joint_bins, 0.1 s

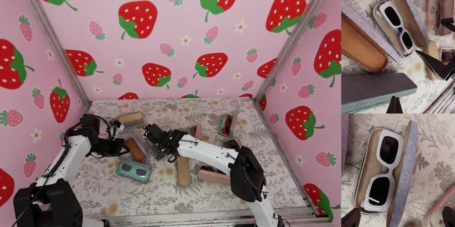R joints 54 127 108 -46 24 6, 365 78 96, 55 8 -83, 58 -75 31, 96. L joints 7 89 67 -57 39 13, 312 240 146, 23 -61 -76, -23 -79 57, 0. Camera -43 74 805, 65 -4 -76, -4 -100 2

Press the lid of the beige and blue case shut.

131 129 128 127 131 131 255 128 128 128 128 128 128 0
